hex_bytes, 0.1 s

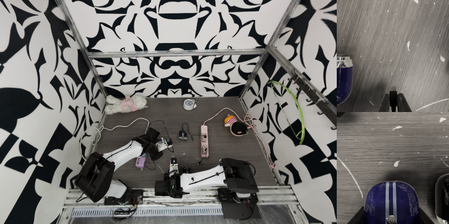R 24 862 219, -5 84 54, 100 3 5, 57. L -49 850 346, 40 90 15, 37 -1 -93, 8. Camera 901, 0 78 62, 100 0 0

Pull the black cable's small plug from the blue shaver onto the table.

7DD7FC82E80080080096C7EB80383B7F57FD7FDFFF
